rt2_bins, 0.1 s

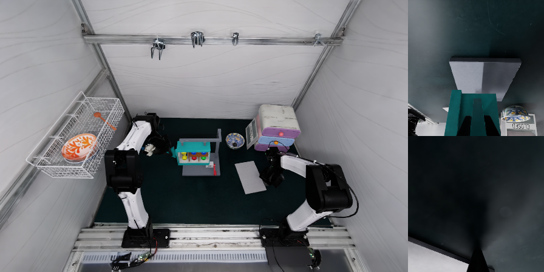R 251 -292 13, -2 0 -100, -73 -69 1, 0. L 364 228 145, -1 -42 -91, 100 0 -2, 10. Camera -125 64 865, 64 -2 -76, -1 -100 1

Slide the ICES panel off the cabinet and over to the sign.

0 125 132 128 128 128 136 255 128 128 128 128 128 128 255
